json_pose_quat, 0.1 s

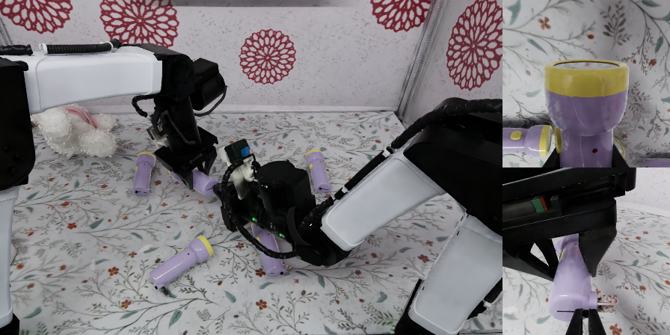R 281 -9 120, 72 64 -27, 65 -76 -6, 5. L 318 41 117, 7 -12 -99, 67 -73 13, 36. Camera -190 -38 574, 76 -5 -65, -5 -100 1
{"right": {"position": [0.281, -0.009, 0.120], "rotation": [0.232, -0.755, -0.257, -0.557], "gripper": 0.005}, "left": {"position": [0.318, 0.041, 0.117], "rotation": [0.068, 0.929, 0.363, 0.009], "gripper": 0.036}}

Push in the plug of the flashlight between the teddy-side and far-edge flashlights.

{"right": {"position": [0.267, 0.009, 0.125], "rotation": [0.243, -0.750, -0.262, -0.557], "gripper": 0.003}, "left": {"position": [0.327, 0.037, 0.116], "rotation": [0.072, 0.924, 0.374, 0.002], "gripper": 0.000}}
